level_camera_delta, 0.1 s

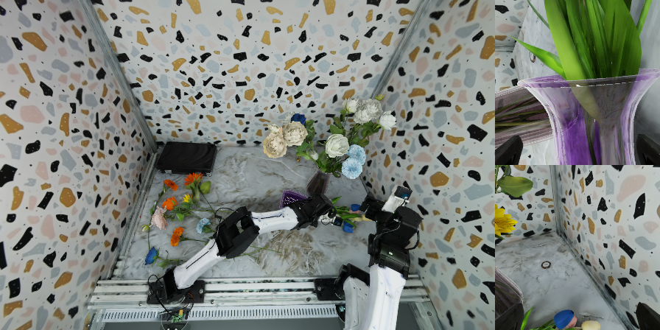R 485 616 364, 44 25 86, 89 -1 -45, 93. L 319 807 443, 52 62 59, -24 76 -60, 92. Camera 881, 1 76 64, 100 -1 0

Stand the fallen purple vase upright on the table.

R500500500 L499523502487493509501
